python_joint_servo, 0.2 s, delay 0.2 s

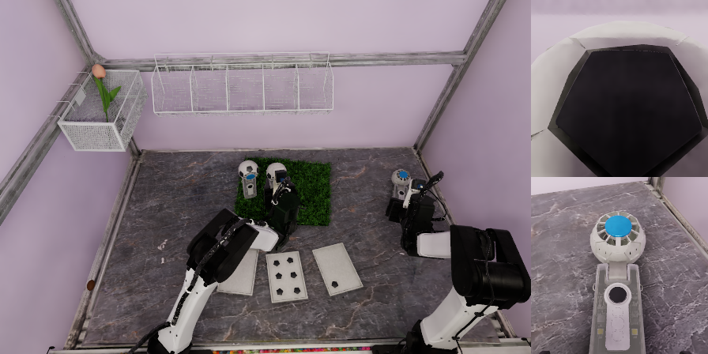R joints -8 99 36 37 8 4, 434 -395 68, 85 -28 -45, -31 -95 1, 73. L joints -42 132 74 52 -49 -5, 504 23 107, 99 13 -8, 13 -99 0, 51. Camera -120 67 878, 64 -1 -77, -2 -100 -1
right.servo_j([-0.137, 1.734, 0.623, 0.650, 0.147, 0.062])
right.gripper.move(0.073)
left.servo_j([-0.739, 2.309, 1.294, 0.908, -0.859, -0.081])
left.gripper.move(0.051)

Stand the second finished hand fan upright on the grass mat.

right.servo_j([-0.146, 1.749, 0.641, 0.653, 0.140, 0.072])
right.gripper.move(0.074)
left.servo_j([-0.736, 2.320, 1.296, 0.911, -0.858, -0.073])
left.gripper.move(0.009)
